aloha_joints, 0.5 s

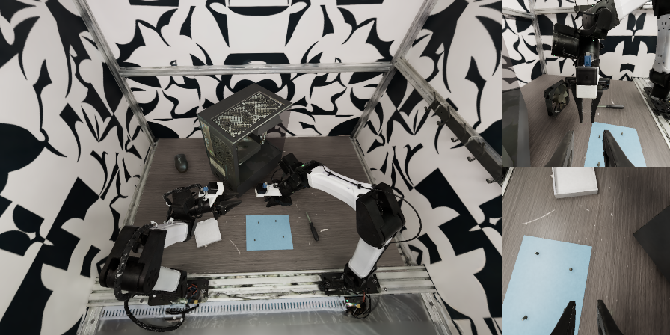R joints 30 104 76 -47 -34 -64, 288 -29 118, -9 59 -80, 99 16 1, 21. L joints -10 84 22 64 68 -1, 263 97 205, 19 -98 -1, -98 -19 0, 30. Camera -105 68 887, 60 -4 -80, -5 -100 1
[-0.167, 1.472, 0.391, 1.115, 1.185, -0.011, 0.32, 0.530, 1.823, 1.331, -0.817, -0.591, -1.125, 0.23]

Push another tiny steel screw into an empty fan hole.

[-0.164, 1.465, 0.389, 1.113, 1.184, -0.009, 0.32, 0.677, 1.855, 1.345, -0.972, -0.151, -1.068, 0.33]
